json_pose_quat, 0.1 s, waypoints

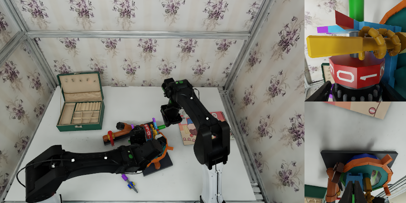R 359 -147 143, -5 15 -99, -94 -34 0, 2. L 303 -17 139, 90 4 -43, -42 -16 -89, 77. Camera -113 -62 867, 65 -1 -76, 0 -100 2
{"right": {"position": [0.359, -0.147, 0.143], "rotation": [0.047, -0.817, 0.571, 0.064], "gripper": 0.002}, "left": {"position": [0.303, -0.017, 0.139], "rotation": [0.360, -0.652, 0.538, -0.395], "gripper": 0.077}}

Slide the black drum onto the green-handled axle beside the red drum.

{"right": {"position": [0.369, -0.175, 0.147], "rotation": [0.032, -0.821, 0.569, 0.046]}, "left": {"position": [0.303, -0.016, 0.138], "rotation": [0.360, -0.651, 0.543, -0.390], "gripper": 0.071}}
